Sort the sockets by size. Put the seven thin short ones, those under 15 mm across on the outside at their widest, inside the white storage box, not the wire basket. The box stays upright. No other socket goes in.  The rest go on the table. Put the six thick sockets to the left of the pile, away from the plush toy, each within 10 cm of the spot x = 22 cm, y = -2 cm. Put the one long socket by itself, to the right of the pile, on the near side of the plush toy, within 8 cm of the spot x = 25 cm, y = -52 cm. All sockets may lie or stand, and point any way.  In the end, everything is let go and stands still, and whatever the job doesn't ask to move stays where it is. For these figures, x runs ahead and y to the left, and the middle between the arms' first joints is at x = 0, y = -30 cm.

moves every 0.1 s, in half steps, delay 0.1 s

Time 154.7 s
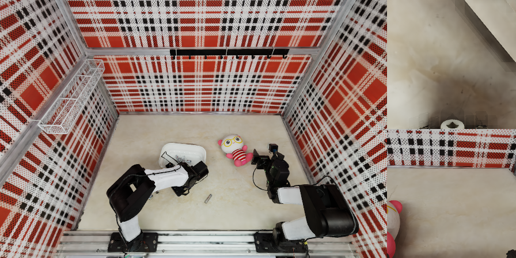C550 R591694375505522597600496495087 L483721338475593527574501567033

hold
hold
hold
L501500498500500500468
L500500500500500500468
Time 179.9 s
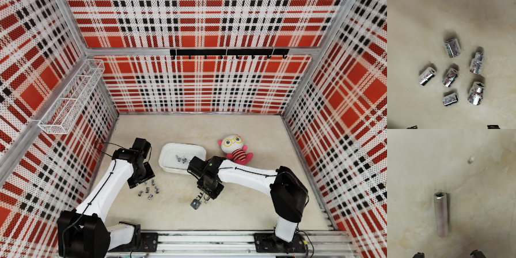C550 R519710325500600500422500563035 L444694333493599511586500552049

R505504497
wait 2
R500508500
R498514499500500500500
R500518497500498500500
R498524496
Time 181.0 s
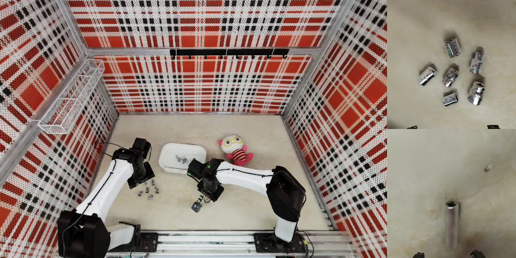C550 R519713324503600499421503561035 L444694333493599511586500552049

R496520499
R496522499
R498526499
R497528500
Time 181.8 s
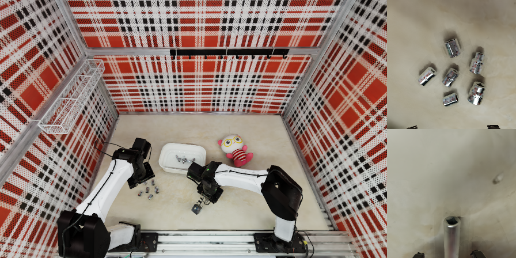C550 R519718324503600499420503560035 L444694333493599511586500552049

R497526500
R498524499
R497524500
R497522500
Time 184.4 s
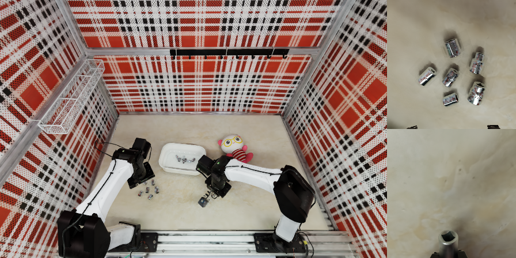C550 R535713330503600498432503573011 L444694333493599511586500552049

R650504542502568501491
R646510544503568503490
R624520541503556503490
R606528539505544504490
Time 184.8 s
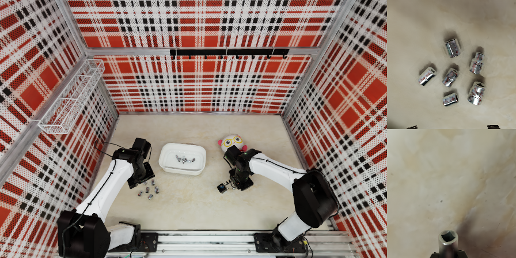C550 R560714337503600496463504593011 L444694333493599511586500552049

R562538526505526504490
R528542513505512504490
R504532508505502504490
R501522506
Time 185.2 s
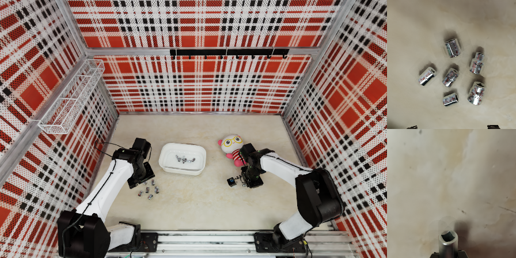C550 R568718340502600498474503596011 L444694333493599511586500552049

R500516503
R501514498
R501514496
R502514494
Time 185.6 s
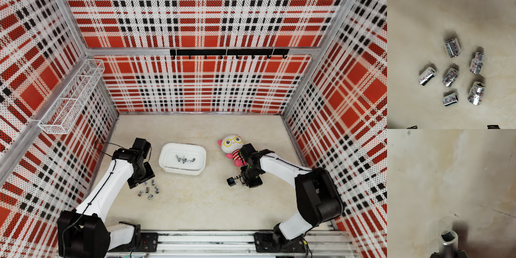C550 R568719341501600499473501596011 L444694333493599511586500552049

R501512496
R500508497
R500504500
hold
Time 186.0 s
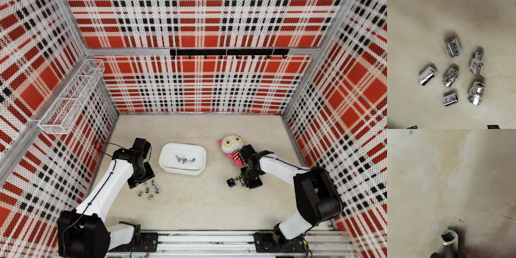C550 R568720340501600499473502596011 L444694333493599511586500552049

hold
hold
hold
hold
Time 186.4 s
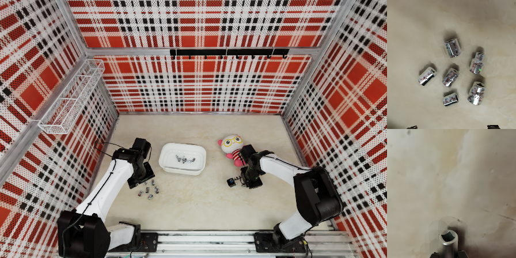C550 R568720340501600499474502596011 L444694333493599511586500552049

hold
R500500497500500500515
R500500497500500500515
R500500500500500500512
hold
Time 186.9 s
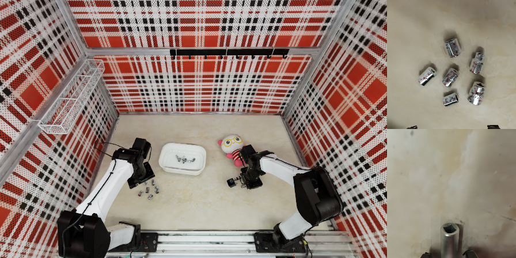C550 R568720340501600498474502596024 L444694333493599511586500552049

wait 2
R499476502
R499454502
R499414502499524507518
R497380503501548514518
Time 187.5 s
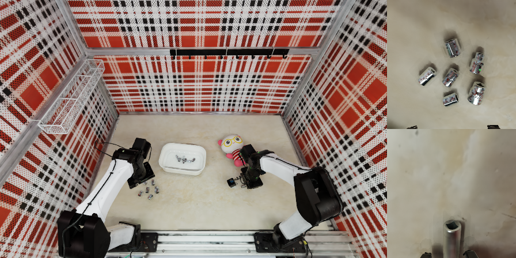C550 R568717340501600497474503597033 L444694333493599511586500552049

R498368499500570521517
R499374489498582524509
R500404479493570520505
R498426477493554515500
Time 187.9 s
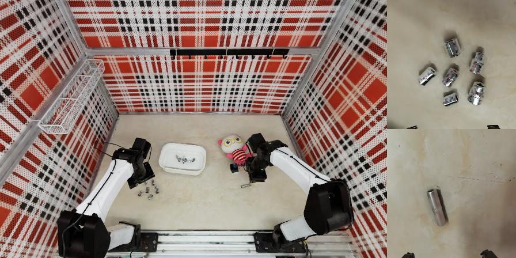C550 R568699343489599503508498600050 L444694333493599511586500552049

R497454482492534509500
R497470487496522505500
R498478493499514504500
R497480497503508503500
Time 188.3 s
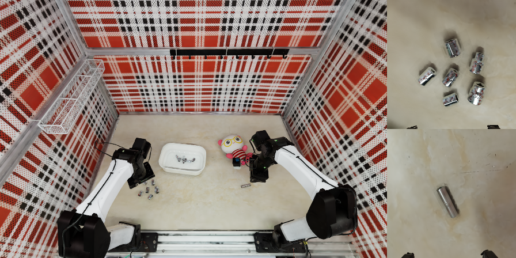C550 R568695340487599499520503598050 L443694333493599511586500552049

R497480500505506504500
R497480503506506502500
R497482503506504502500
R497486503
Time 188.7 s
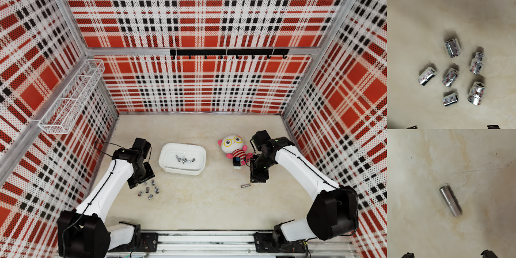C550 R568694340487599501522502598050 L443694333493599511586501552049

R499494502
hold
hold
hold
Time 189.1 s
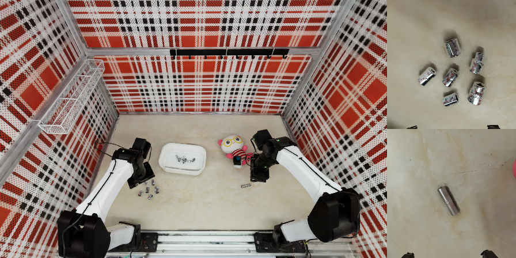C550 R568693340486599502523501597050 L443694333493599511586501552049

hold
hold
hold
hold
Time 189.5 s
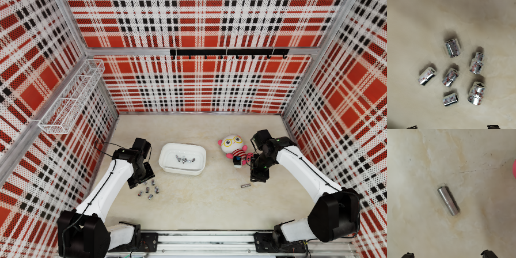C550 R568693340486599502523501597050 L443694333493599511586501552049

hold
hold
hold
hold
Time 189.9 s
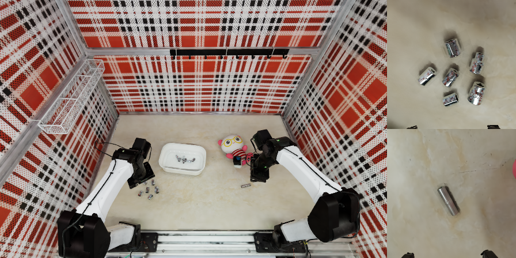C550 R568693340486599502523501597050 L443694333493599511586501552049

hold
hold
hold
hold
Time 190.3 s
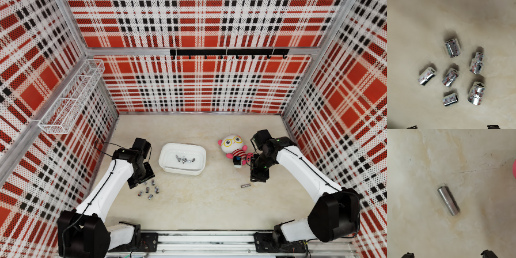C550 R568693340486599502523501597050 L443694333493599511586501552050

done
